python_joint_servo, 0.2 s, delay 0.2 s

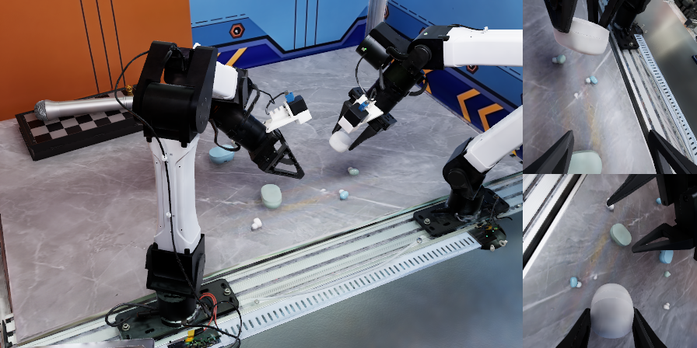R joints 32 59 45 -48 -22 -82, 173 -119 140, 18 56 -81, 82 37 44, 41. L joints -39 98 63 -47 51 56, 170 2 108, -40 -66 -63, -91 28 30, 76. Camera -623 446 790, 71 -34 -61, -42 -91 0
right.servo_j([0.564, 1.021, 0.778, -0.830, -0.378, -1.436])
right.gripper.move(0.041)
left.servo_j([-0.682, 1.717, 1.108, -0.816, 0.888, 0.984])
left.gripper.move(0.076)

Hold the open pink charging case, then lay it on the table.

right.servo_j([0.572, 1.015, 0.744, -0.814, -0.491, -1.749])
right.gripper.move(0.036)
left.servo_j([-0.715, 1.798, 1.244, -0.848, 1.005, 1.005])
